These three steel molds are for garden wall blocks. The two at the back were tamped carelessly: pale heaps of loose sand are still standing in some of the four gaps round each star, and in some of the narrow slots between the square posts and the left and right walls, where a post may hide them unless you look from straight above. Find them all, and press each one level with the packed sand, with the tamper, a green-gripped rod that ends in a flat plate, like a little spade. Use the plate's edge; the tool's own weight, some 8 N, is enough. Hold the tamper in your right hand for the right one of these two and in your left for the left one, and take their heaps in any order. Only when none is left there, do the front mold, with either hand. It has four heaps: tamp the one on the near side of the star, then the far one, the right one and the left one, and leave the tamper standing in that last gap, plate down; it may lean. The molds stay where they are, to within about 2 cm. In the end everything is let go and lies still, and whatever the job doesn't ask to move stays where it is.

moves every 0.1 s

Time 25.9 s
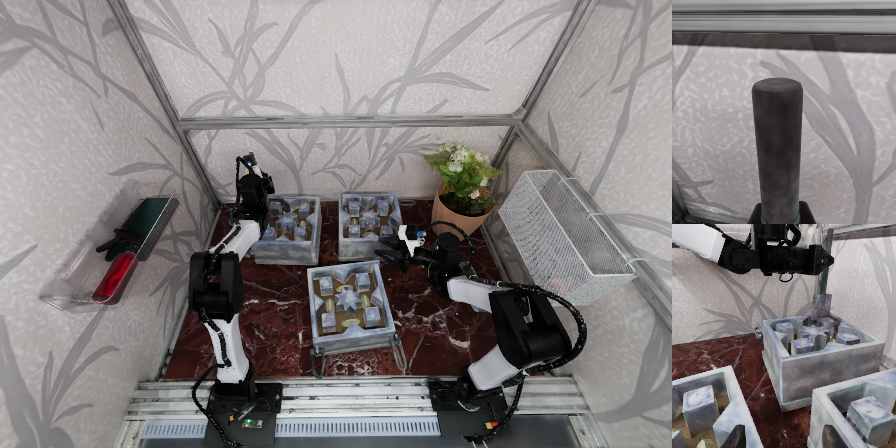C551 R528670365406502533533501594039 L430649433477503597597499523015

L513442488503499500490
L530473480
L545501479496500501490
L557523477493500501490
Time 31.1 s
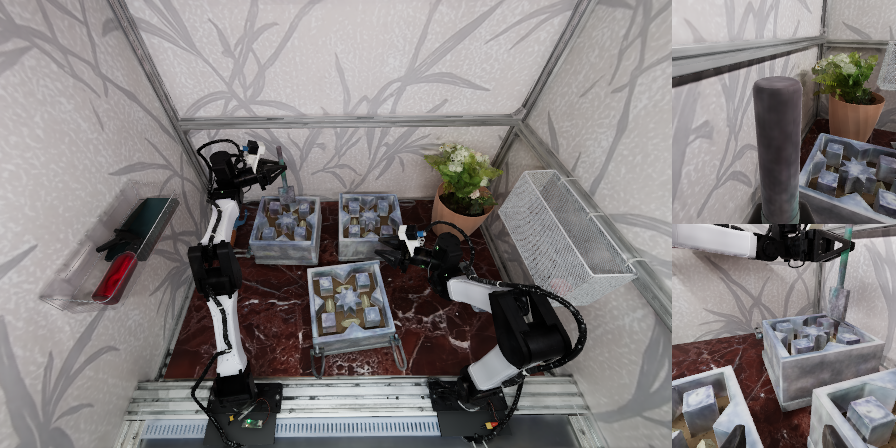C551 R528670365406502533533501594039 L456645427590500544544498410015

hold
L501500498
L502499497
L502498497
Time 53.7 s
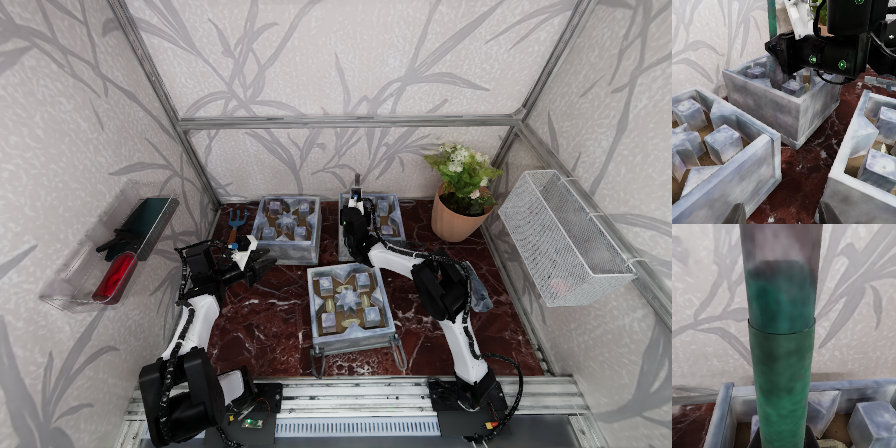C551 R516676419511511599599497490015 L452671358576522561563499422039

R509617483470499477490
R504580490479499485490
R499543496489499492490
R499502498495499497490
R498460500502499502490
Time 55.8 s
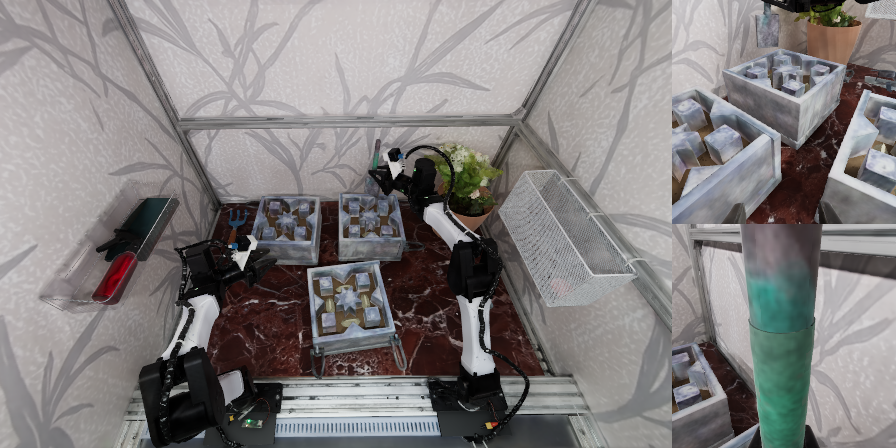C551 R527655433419506558558495582015 L452671358576522561563499422039

R489509481500463497490
R492509481499471497490
R493503481498480498490
R495496483499487499490
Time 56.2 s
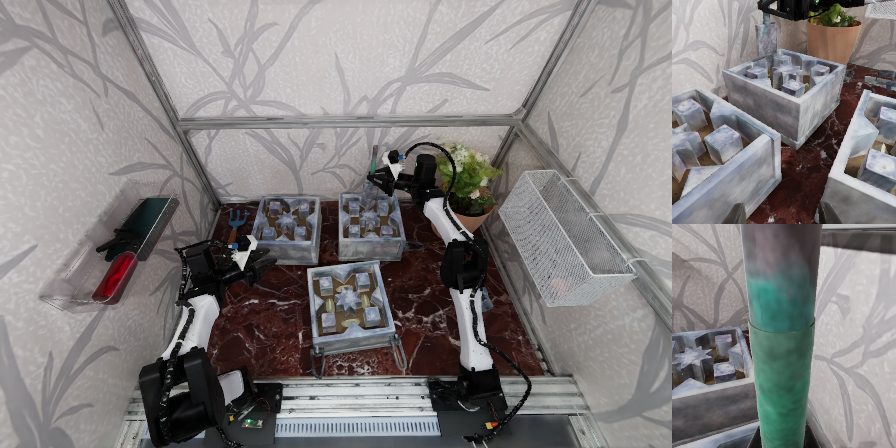C551 R525660432407509537536495593015 L452671358576522561563499422039

R496492485500491500490
R497490488501494500490
R498490490501495500490
R498490491501496500490
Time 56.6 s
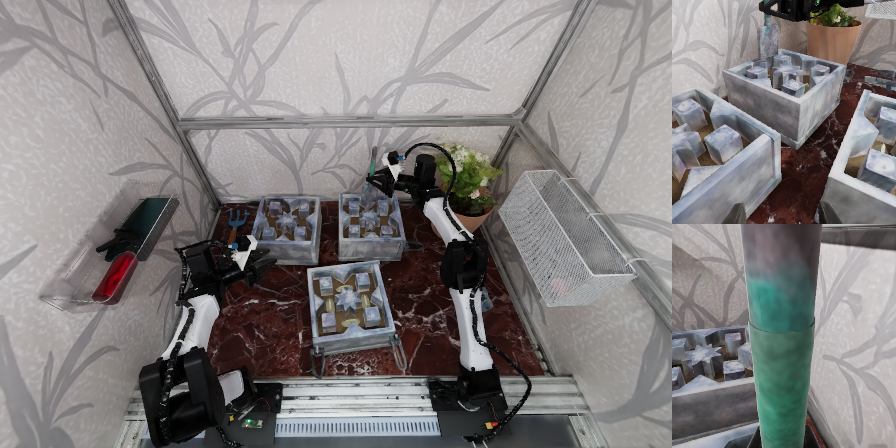C551 R524660430406509533533495594015 L452671358576522561563499422039

R499490492501496500490
R499489494
R500489496
R500492498
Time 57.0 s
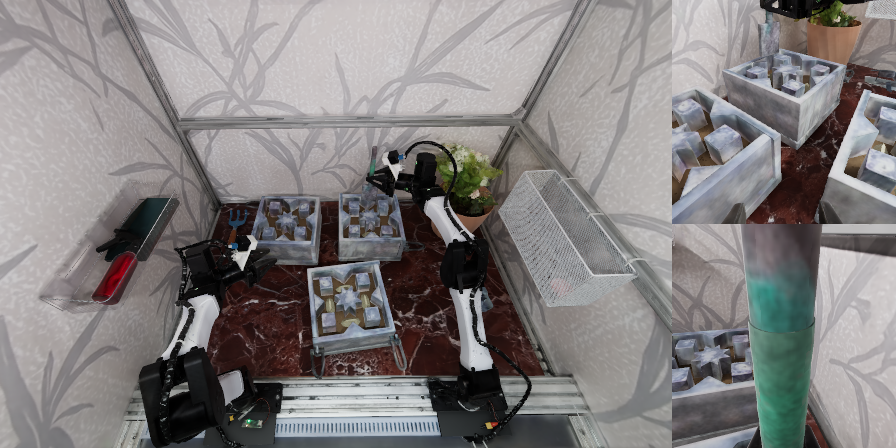C551 R524658428405508530530494595015 L452671358576522561563499422039

R500497499
hold
hold
R502506500
R503513499
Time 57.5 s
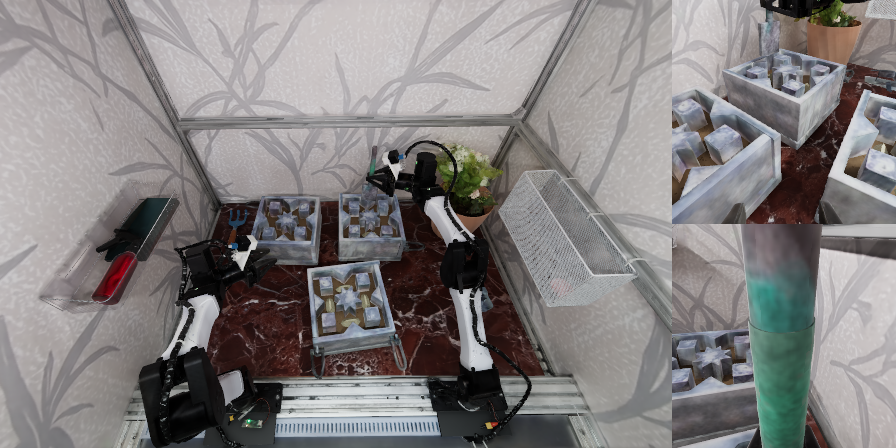C551 R524658428405508530529494595015 L452671358576522561563499422039

R502520499
R501522498
R501515498503501500490
R501509499506501501490
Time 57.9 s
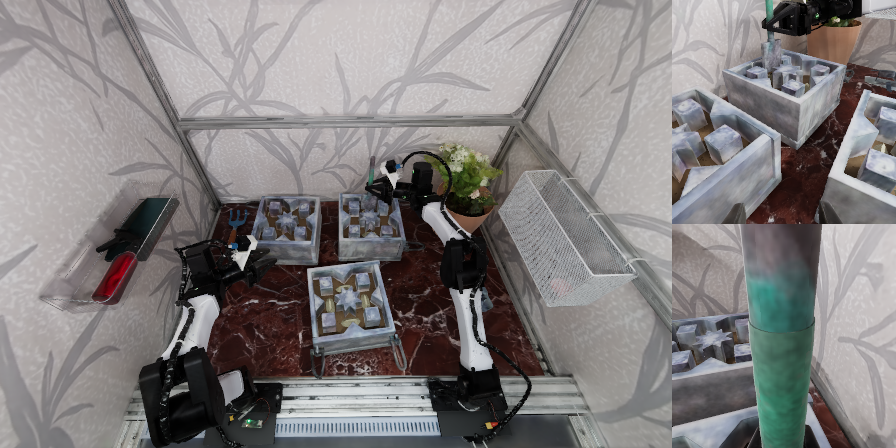C551 R524670428405511529529500596015 L452671358576522561563499422039

R501518499503501501490
R501529500499502500490
R501541500493502499490
R502559501486503498490
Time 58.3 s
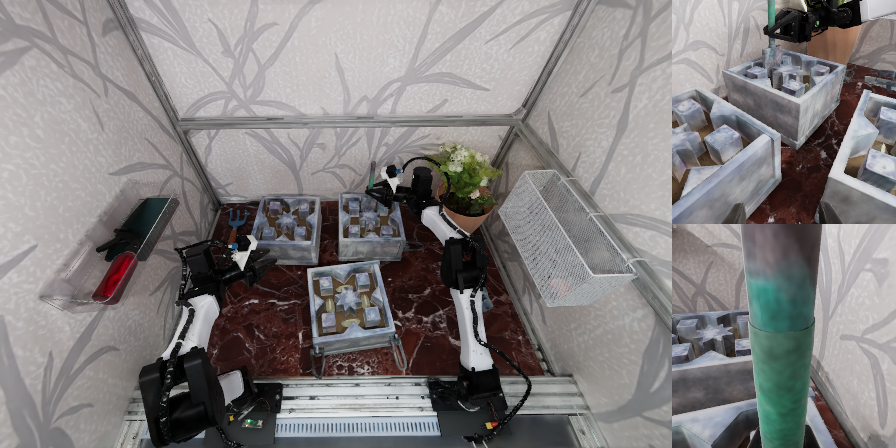C551 R524673427404509528528497596015 L452671358576522561563499422039

R503576501480505496490
R504592500474505495490
R504597499471505495490
R504601497468505495490
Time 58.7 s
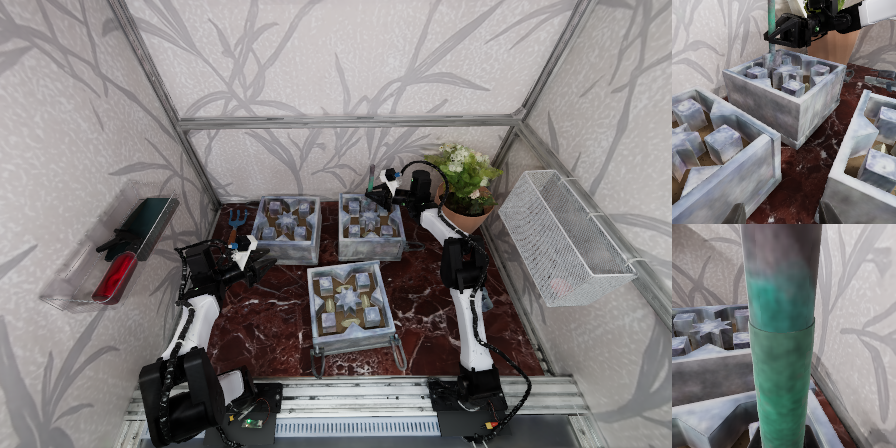C551 R524676427405510529529497596015 L452671358576522561563499422039

R502566499479503497490
R501533502490502499490
R500495501497502500490
R500458501504501501490
R500437501504501500490
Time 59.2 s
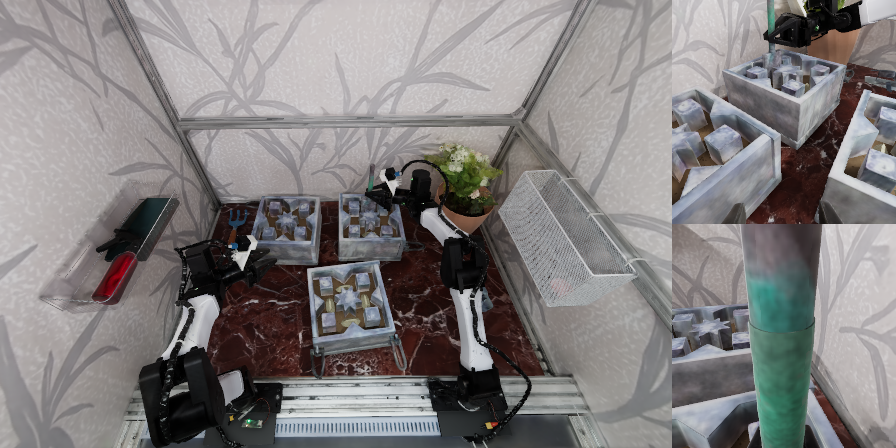C551 R524673428405510530530498595015 L452671358576522561563499422039

R501418500505501501490
R501427490504500501490
R501453480499499500490
R500491465491497499490
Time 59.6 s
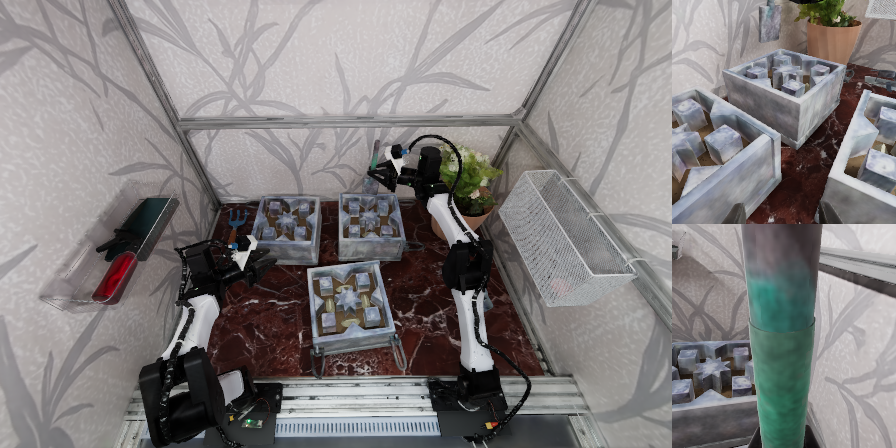C551 R524649425405506530529489595015 L452671358576522561563499422039

R499511454488496499490
R499522446489495499490
R498518444495494500490
R496509452501494501490
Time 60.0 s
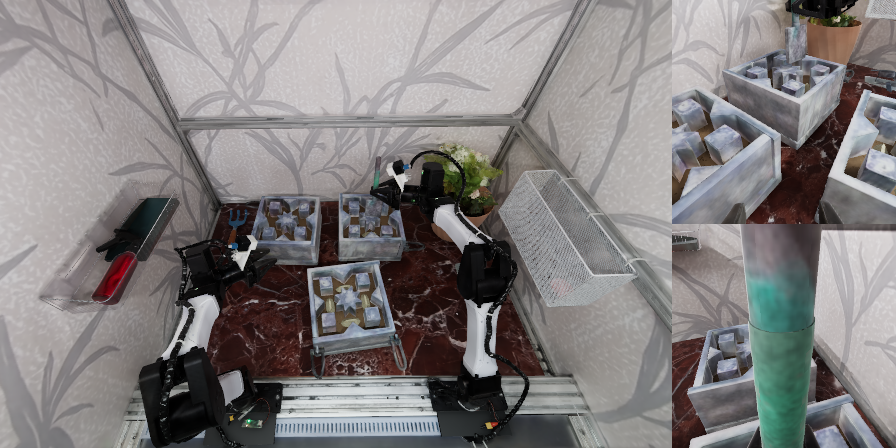C551 R526659410404513526527506596015 L452671358576522561563499422039

R494503459505493502490
R494506473507494502490
R495514483507495502490
R496526490505497501490
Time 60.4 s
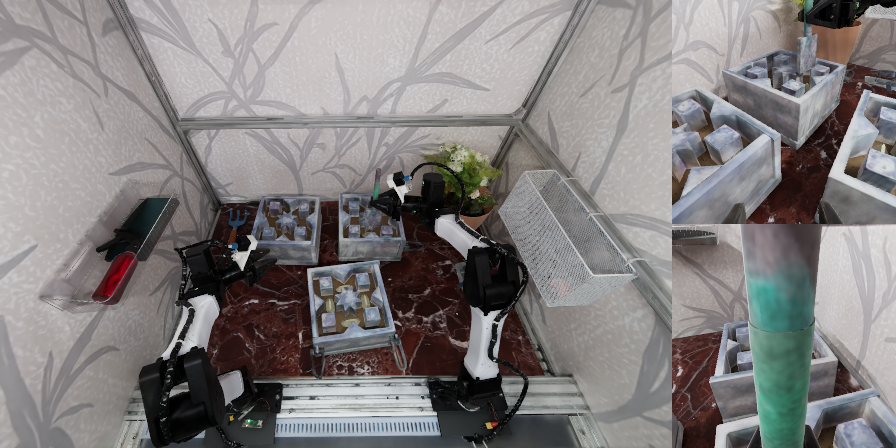C551 R525663403403512523524503597015 L451671358576522561563499422039

R497535493503497501490
R497542494499498500490
R497549496495498500490
R497558497490499499490
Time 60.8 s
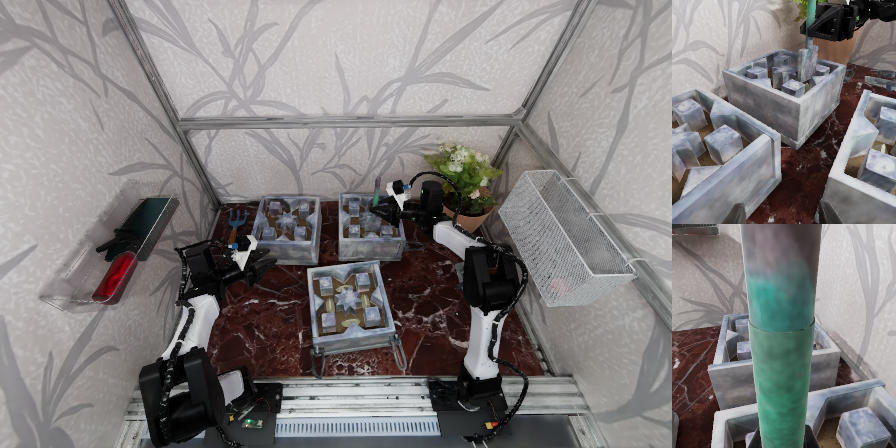C551 R525669402403511523524501597015 L451671358576522561563499422039

R498568497484500498490
R498576495480500497490
R499580493478501496490
R499584492475501496490
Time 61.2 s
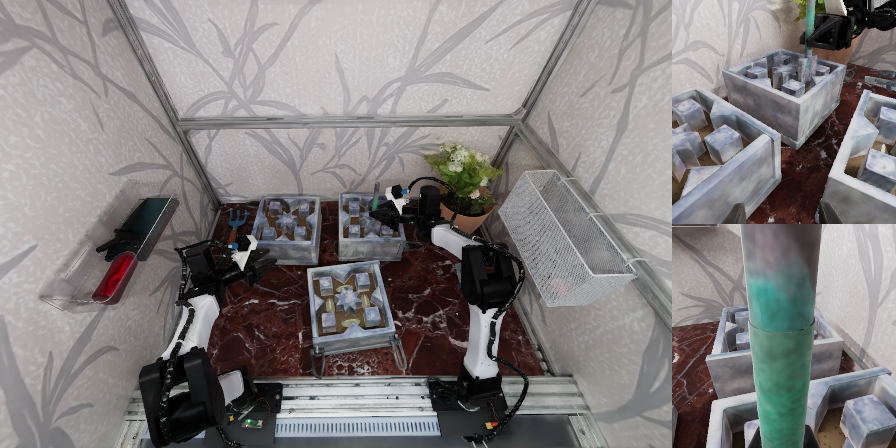C551 R525674402403512523524503597015 L451671358576522561563499422039

R500589491472502495490
R499560494481501497490
R497530496491499499490
R497497497497499500490
R496464497503498501490
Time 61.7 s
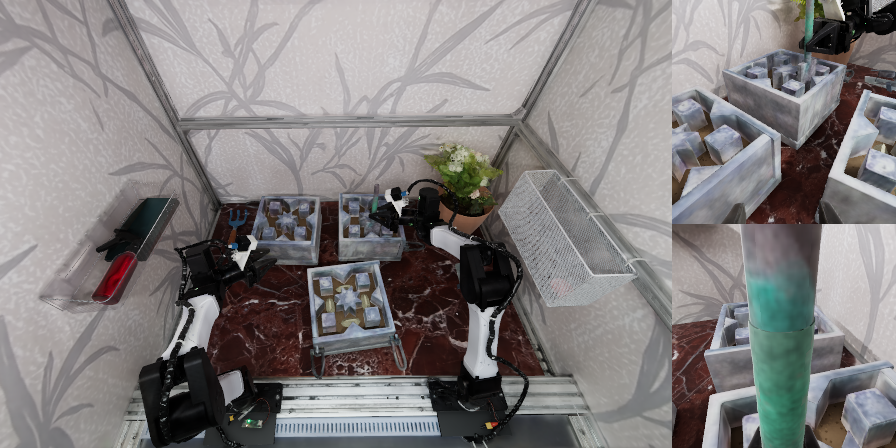C551 R525676402403512523523504597015 L451671358576522561563499422039

R496442496503498501490
R496421495504498501490
R494426481504497501490
R491443468502496501490
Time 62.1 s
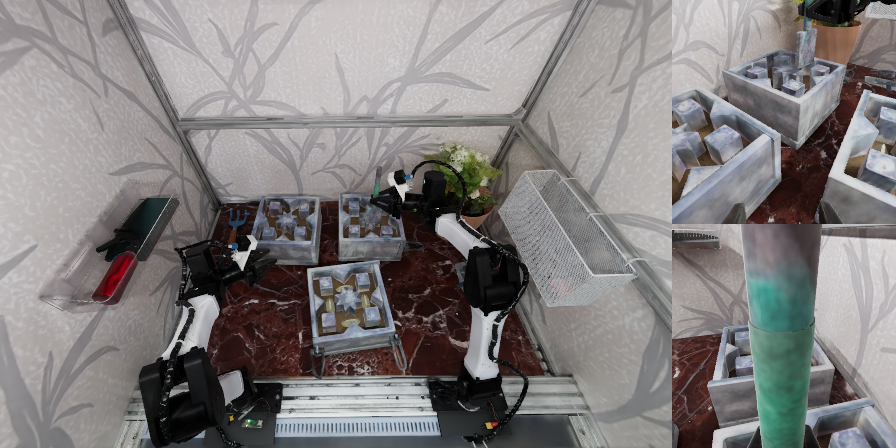C551 R525659403403510523523500597015 L451671358576522561563499422039

R485472446498494500490
R479497433494492499490
R474516418491490499490
R472519411493490499490
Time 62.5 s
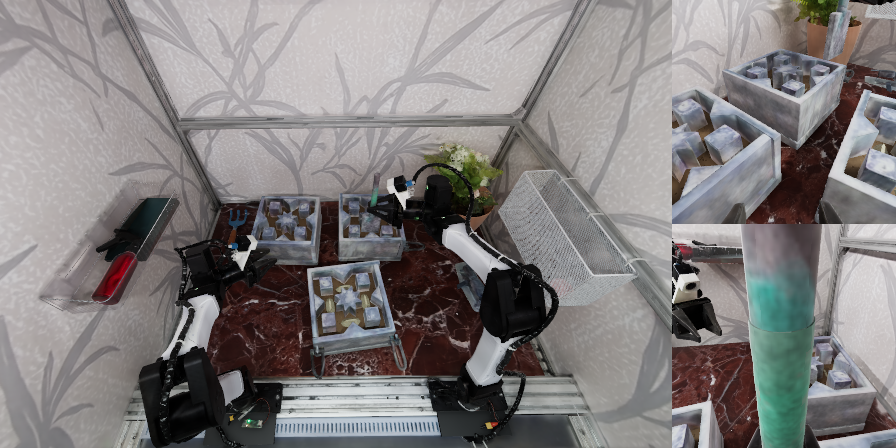C551 R520650380402510515515499599015 L451671358576522561563499422039

R473516405496490499490
R474510403500491500490
R476506407502493501490
R477508413503494502490
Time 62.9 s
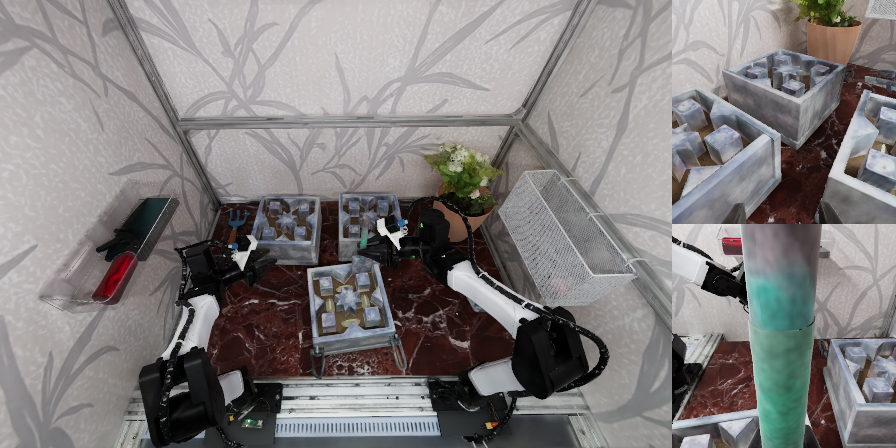C551 R511651345401510501501499600015 L451671358576522561563499422039

R479513426501496501490
R481517439500498501490
R485519461
R489519477498504500490
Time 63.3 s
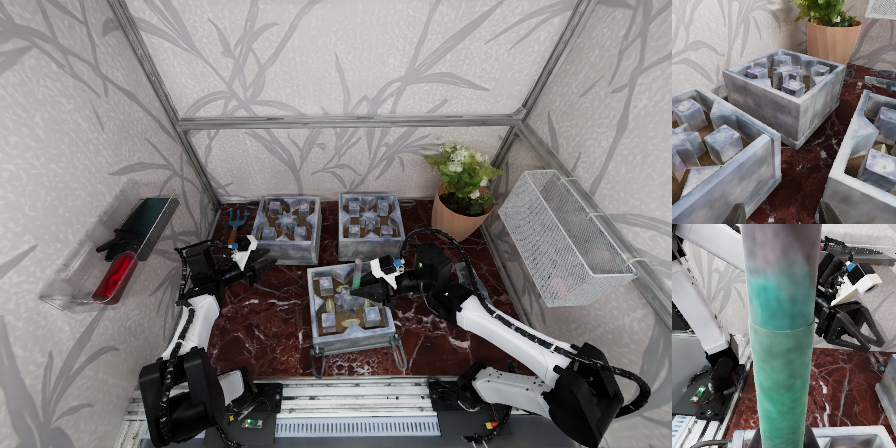C551 R506652321401509492491497600015 L451671358576522561563499422039

R493516496498506500490
R495512506499506500490
R497509511500506500490
R497508510500505501490
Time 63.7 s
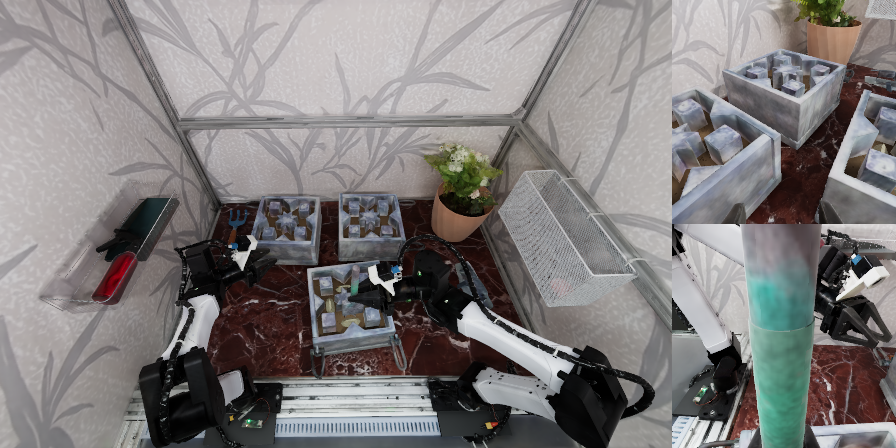C551 R505654319401510493493498600015 L451671358576522561563499422039

R497508508500504501490
R497508508500504501490
R497508507500503500490
R497506505
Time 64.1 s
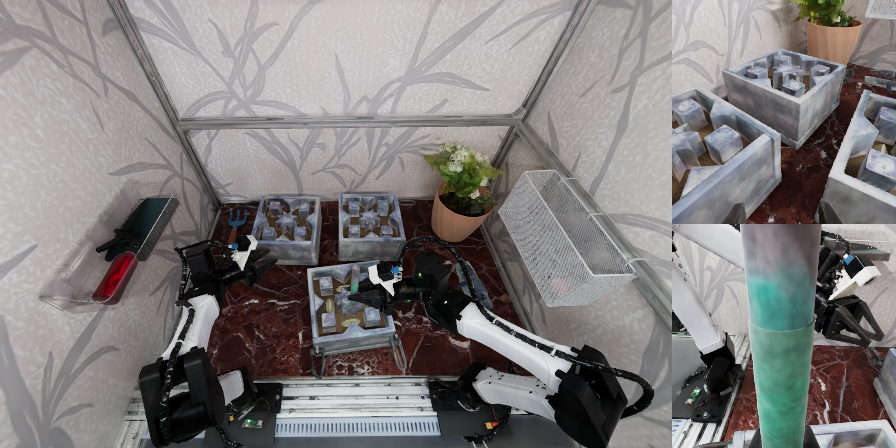C551 R505655320400509496496498600015 L451671358576522561563499422039

R498505503
R499504501
R499502500
hold
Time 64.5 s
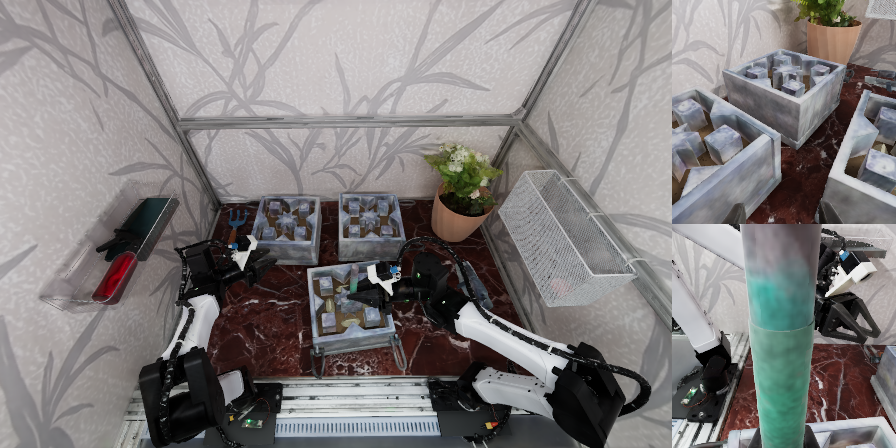C551 R504656321400509497497498600015 L451671358576522561563499422039

hold
hold
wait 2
R499511498
R499522497
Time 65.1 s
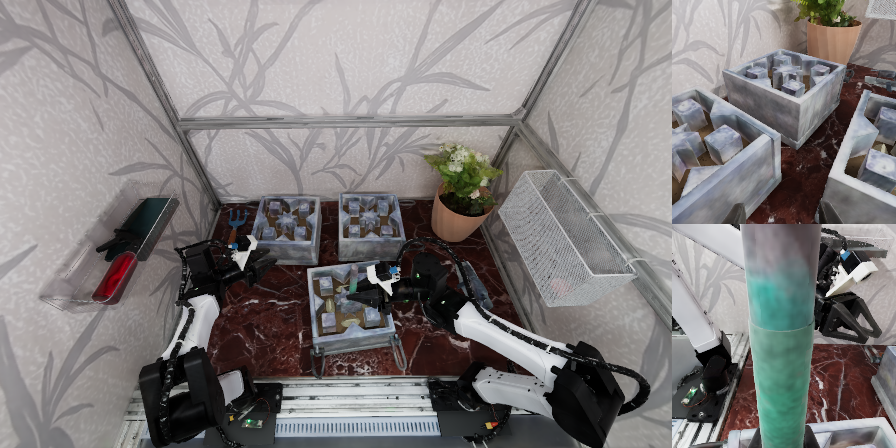C551 R504657321400509497497498600015 L451671358576522561563499422039

R499535498
R500543500
R501542501497500498490
R502537500496501497490
